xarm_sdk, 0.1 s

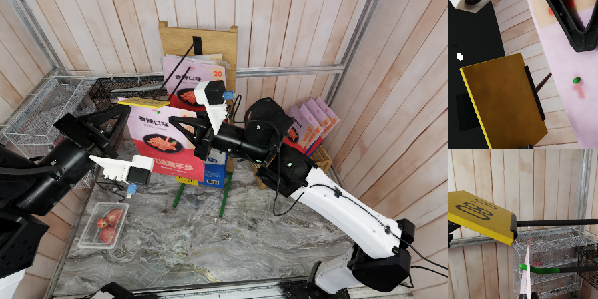R 253 67 563, 36 91 19, 93 -36 -2, 3. L 223 148 617, 76 -61 22, 41 20 -89, 2. Camera -94 -9 858, 66 -4 -75, -8 -100 -1
right.set_servo_cartesian([252.7, 67.3, 563.1, -5.1, -79.1, -106.1])
right.set_gripper_position(25)
left.set_servo_cartesian([223.1, 147.7, 616.9, -76.3, 23.6, -123.0])
left.set_gripper_position(19)

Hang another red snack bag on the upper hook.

right.set_servo_cartesian([257.8, 63.4, 564.1, -4.7, -79.0, -107.4])
right.set_gripper_position(3)
left.set_gripper_position(18)
